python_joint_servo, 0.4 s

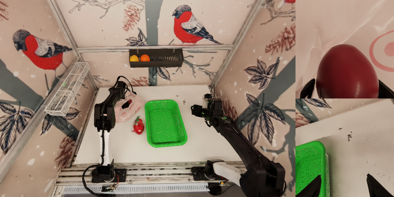R joints 4 66 50 -23 -3 17, 351 -273 188, 76 10 -64, -9 -96 -25, 72. L joints -5 133 112 -47 1 62, 536 258 44, 35 -2 -94, -86 -39 -32, 94. Camera -105 62 864, 64 0 -77, -2 -100 -1
right.servo_j([0.063, 1.152, 0.870, -0.397, -0.047, 0.297])
right.gripper.move(0.072)
left.servo_j([-0.082, 2.329, 1.948, -0.816, 0.010, 1.084])
left.gripper.move(0.094)

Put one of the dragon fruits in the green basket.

left.servo_j([-0.081, 2.362, 1.977, -0.813, 0.015, 1.094])
